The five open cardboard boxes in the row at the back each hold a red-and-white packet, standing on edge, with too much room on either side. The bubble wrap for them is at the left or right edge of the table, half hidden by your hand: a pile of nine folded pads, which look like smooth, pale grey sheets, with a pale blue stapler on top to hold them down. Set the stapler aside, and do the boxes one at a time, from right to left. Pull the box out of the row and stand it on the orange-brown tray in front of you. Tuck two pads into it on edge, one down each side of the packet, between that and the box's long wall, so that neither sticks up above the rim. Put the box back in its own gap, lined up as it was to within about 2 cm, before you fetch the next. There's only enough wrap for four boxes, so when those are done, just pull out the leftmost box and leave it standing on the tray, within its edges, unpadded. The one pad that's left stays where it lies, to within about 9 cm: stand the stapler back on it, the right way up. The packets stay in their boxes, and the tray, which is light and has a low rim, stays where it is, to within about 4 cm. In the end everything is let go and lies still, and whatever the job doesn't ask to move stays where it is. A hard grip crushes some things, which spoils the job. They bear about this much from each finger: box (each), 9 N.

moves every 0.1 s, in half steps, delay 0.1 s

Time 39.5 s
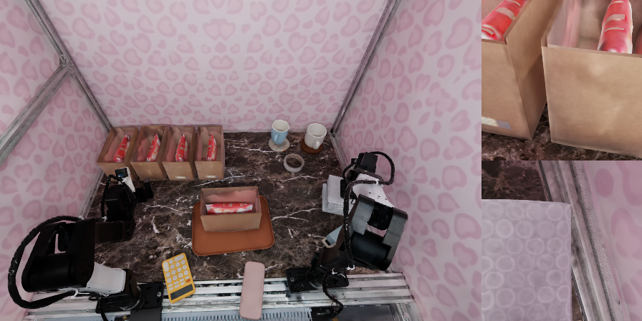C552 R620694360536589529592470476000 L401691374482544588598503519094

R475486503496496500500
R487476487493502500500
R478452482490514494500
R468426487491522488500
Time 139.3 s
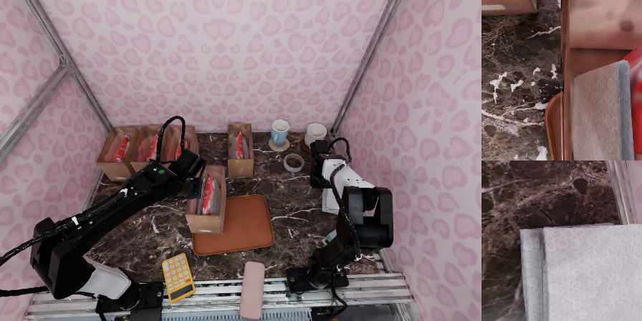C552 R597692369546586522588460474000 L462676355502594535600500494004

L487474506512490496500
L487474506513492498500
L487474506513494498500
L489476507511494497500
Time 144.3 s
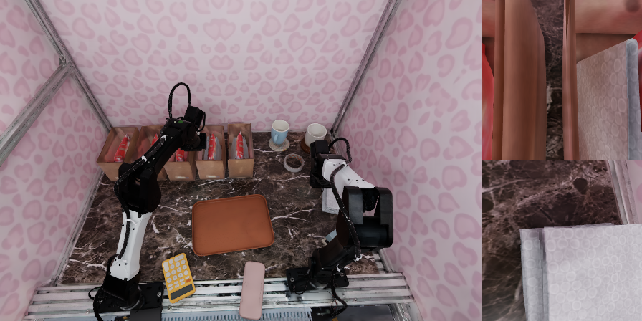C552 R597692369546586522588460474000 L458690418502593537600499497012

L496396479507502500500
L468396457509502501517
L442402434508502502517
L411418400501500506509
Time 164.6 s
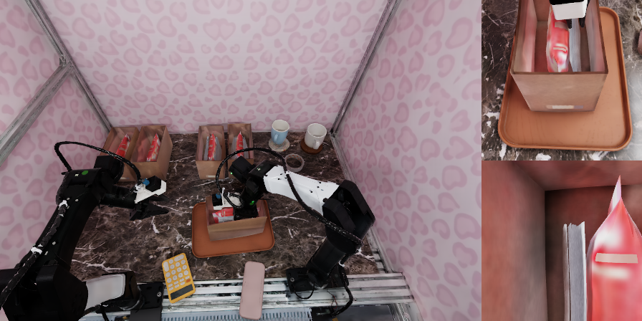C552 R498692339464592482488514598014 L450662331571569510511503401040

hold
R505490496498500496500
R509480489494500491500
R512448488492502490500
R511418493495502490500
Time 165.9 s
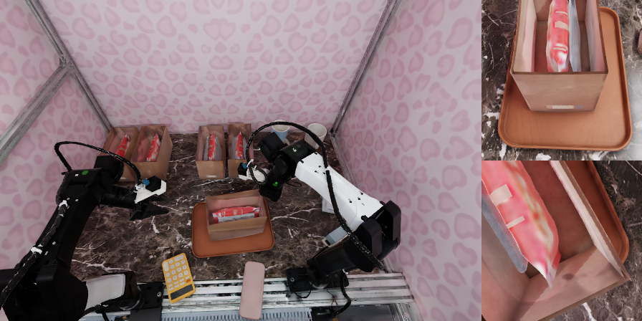C552 R531671353479597511546500589000 L450662331571569510511503401040

R659500570527598475500
R656504575531598477500
R651516579535600477500
R649524582538600476500
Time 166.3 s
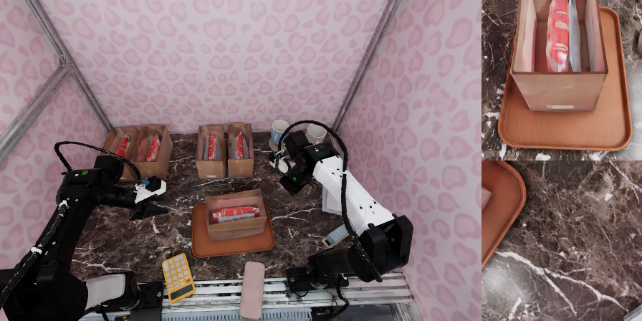C552 R554673359498597523578487562000 L450662331571569510511503401040

R648536580538602476500
R647542579541602476500
R641556573536600475500
R636562565532596475500
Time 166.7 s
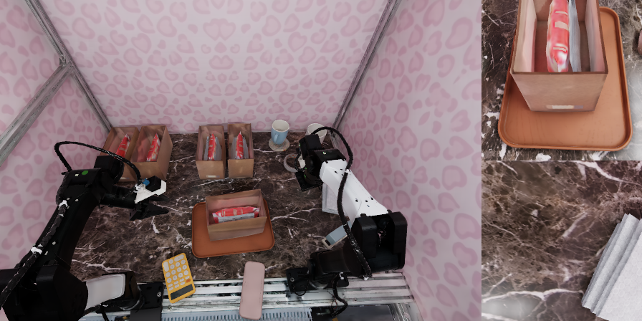C552 R579683365526593527595470510000 L450662331571569510511503401040

R616552555526582476500
R602544544523570479500
R573528531517548484500
R552518518510532487500
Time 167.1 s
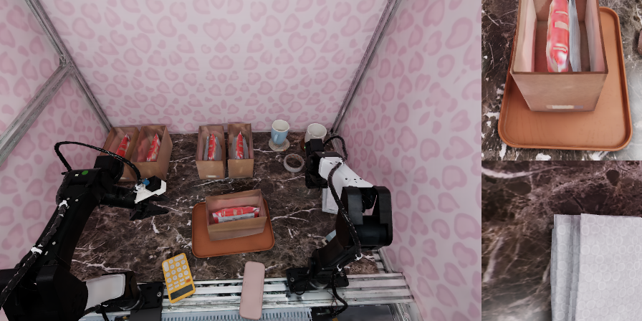C552 R593694369542589519589462476000 L450662331571569510511503401040

R535502512508520491500
R524494510508512491500
R520488510510510492500
R518486509509508494500
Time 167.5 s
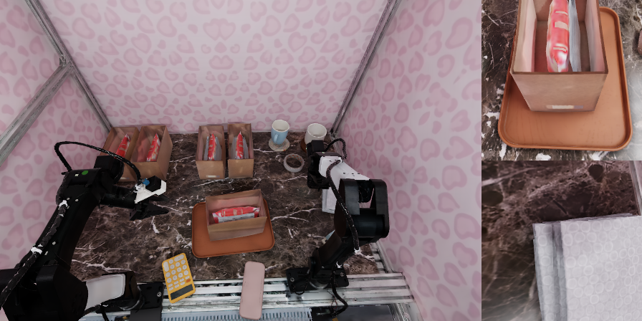C552 R595696369544588517588461471000 L450662331571569510511503401040

R518488509507508493500
R516488508507506493500
R515488507506506494500
R510490506505504496500
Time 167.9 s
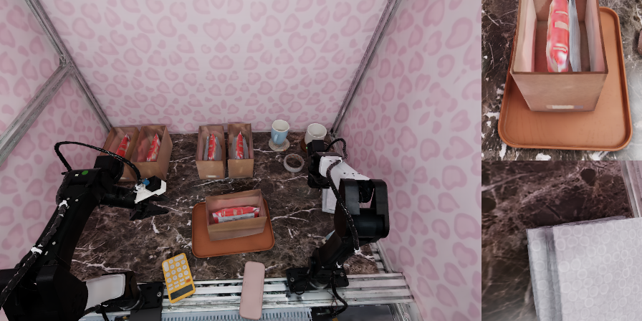C552 R596695369546587517586460469000 L450662331571569510511503401040

R507492504
R504494505
R500494504
R500496504
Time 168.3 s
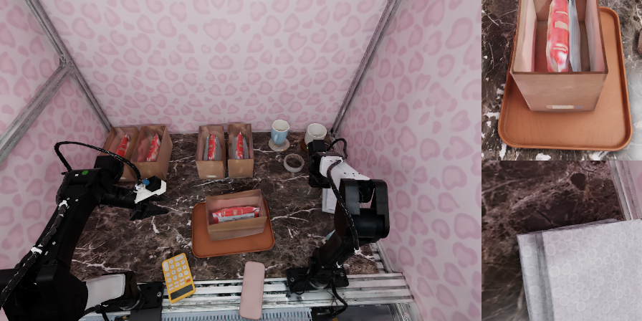C552 R597695369548586517585459467000 L450662331571569510511503401040

R498496503
hold
hold
hold
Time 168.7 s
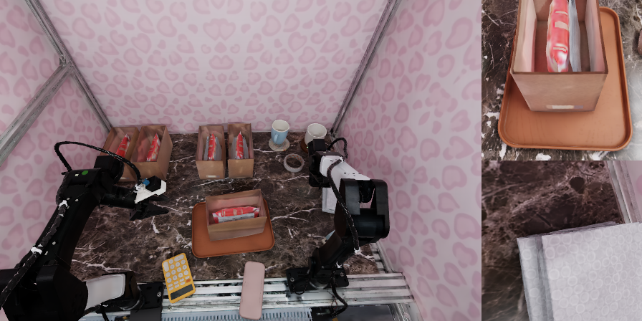C552 R597694370548586518585460467000 L450662331571569510511503401040

hold
R504502500501494503500
R513502501502490504500
R541506487505486508500
R560510471506482513500
R590512450506480513500
R605510445508480514500
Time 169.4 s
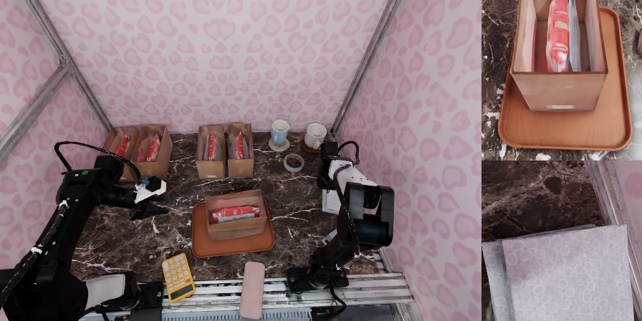C552 R609695365544587520587464466000 L450662331571569510511503401040

R604518446510484511500
R595526453509488508500
R553542471507488504500
R522552488505490503500
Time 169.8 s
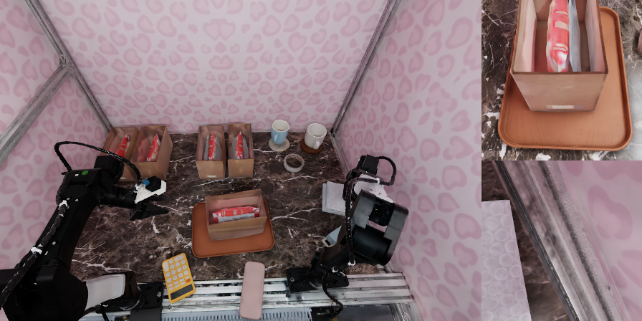C552 R626698354542588521586468461000 L450662331571569510511503401040

R495556497500490504500
R484556495496490507500
R485538498496492507500
R485526498499492506500
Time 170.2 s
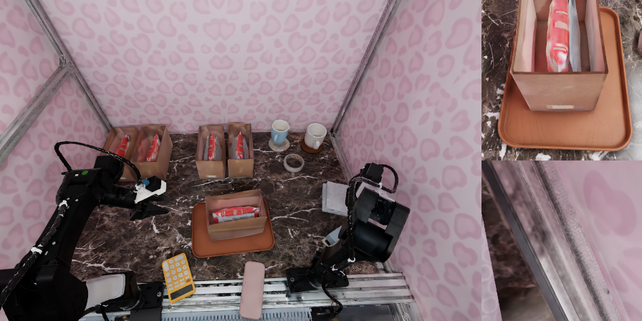C552 R628704352541589521587469462000 L450662331571569510511503401040

R487518502500494504500
R487518502500494504500
R486518501500494504500
R487518499498494503500
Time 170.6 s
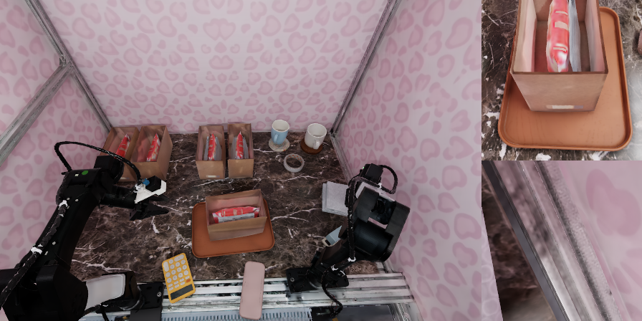C552 R628704352541589521587469462000 L450662331571569510511503401040

R488516497498494503500
R492512498
R494506501
hold
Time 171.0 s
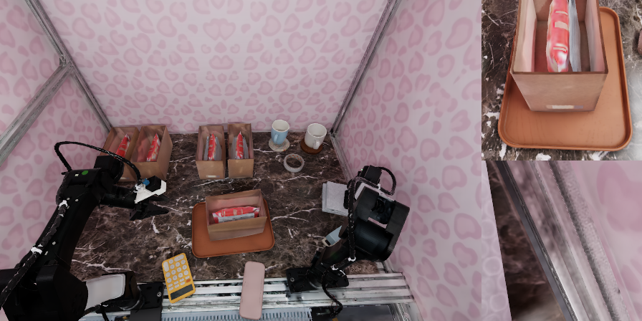C552 R627707352539590521588470464000 L450662331571569510511503401040

hold
hold
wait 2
R489498510500496500500
R481498519503492499500
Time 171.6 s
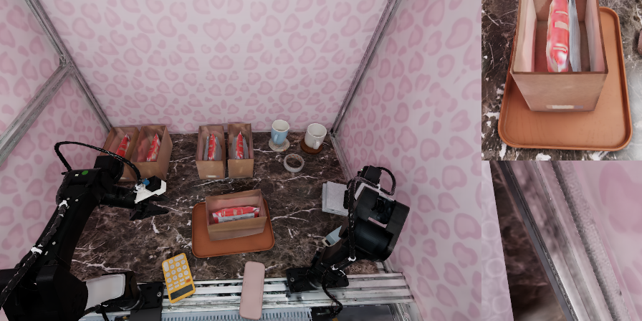C552 R627707352539590522589470465000 L450662331571569510511503401040

R469496531503486499500
R465494537504484498500
R462494538504484498500
R464492536504484498500
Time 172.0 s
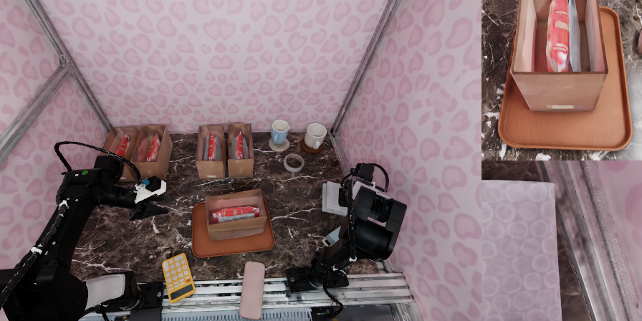C552 R621707358537589526592470473000 L450662331571569510511503401040

R469496528503486499500
R472498518500488500500
R483488501496498500500
R492476486493504500500
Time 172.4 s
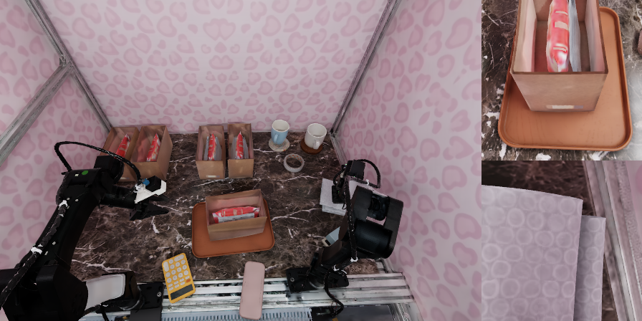C552 R616707362535589529593470480000 L450662331571569510511503401040

R485452482490516494500
R477424488491524488500
R445420513498524480500
R421432522500524477500
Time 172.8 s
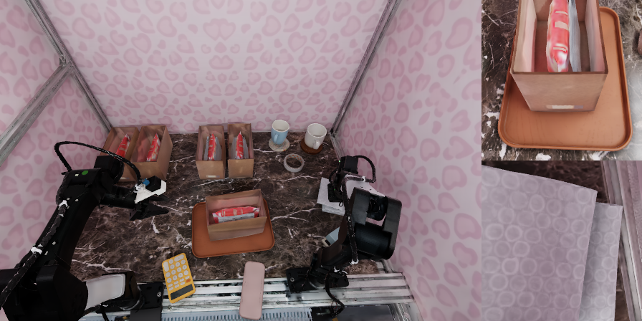C552 R611702362537590524592467480000 L450662331571569510511503401040

R424460521501516484500
R442474521501510491500
R483484508501512494500
R504484500501512494500
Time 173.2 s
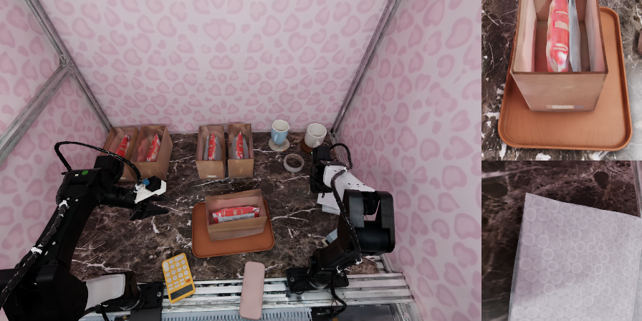C552 R596697368542587524590462480000 L450662331571569510511503401040

R511484497501512494500
R512482500501508494500
R511484502500508496500
R511484502500506496500
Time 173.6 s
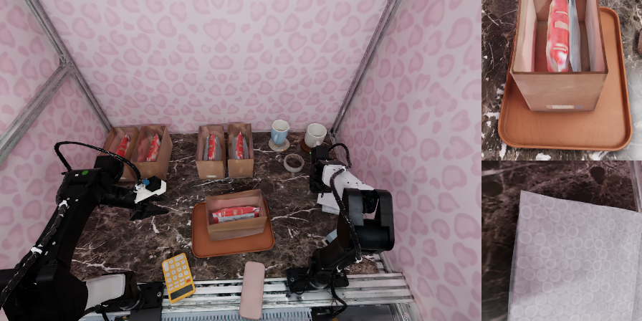C552 R596696367543587523589461478000 L450662331571569510511503401040

R508486502502506497500
R507494497
R504496498
hold
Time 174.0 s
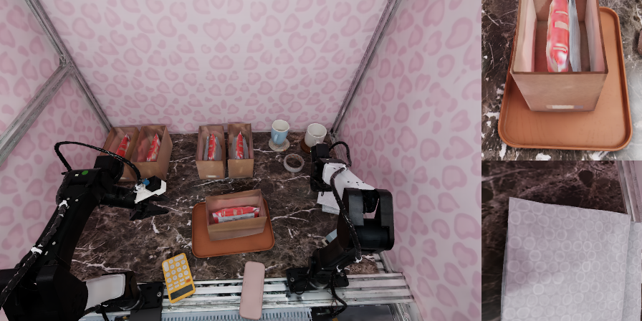C552 R597695367545586523588460476000 L450662331571569510511503401040

hold
hold
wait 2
R509494496498506485540
R518490490495514471540
